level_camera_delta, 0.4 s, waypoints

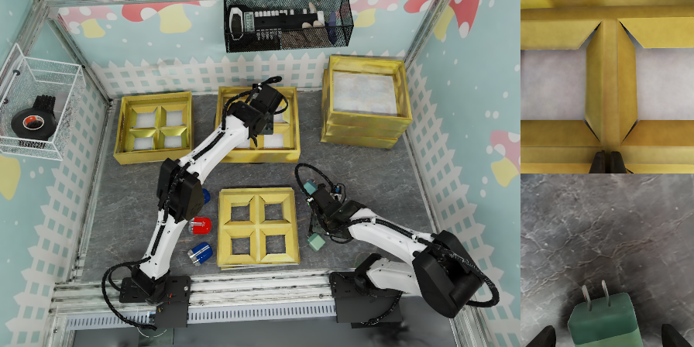R 208 956 304, 5 96 26, 98 0 -20, 69. L -14 828 600, -1 82 57, 100 2 -1, 2. Camera 979, 0 89 45, 100 0 0

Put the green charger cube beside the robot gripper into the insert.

R501503498500498499501 L498528490491501504500
